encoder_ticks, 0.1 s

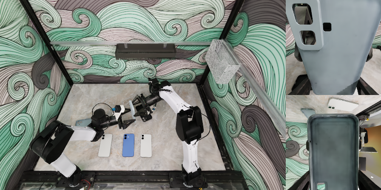R joints 22 117 104 -73 -69 96, 311 -7 230, -32 87 -37, -94 -34 0, 74. L joints -29 96 33 59 40 2, 305 7 180, 35 -94 -5, -94 -35 1, 74. Camera -133 -63 885, 65 0 -76, 0 -100 0
2303,3377,3231,1220,1267,3137,74,1717,3141,2418,2723,2503,2070,74

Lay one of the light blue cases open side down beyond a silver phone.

2306,3387,3240,1201,1266,3130,61,1716,3139,2420,2728,2494,2068,61
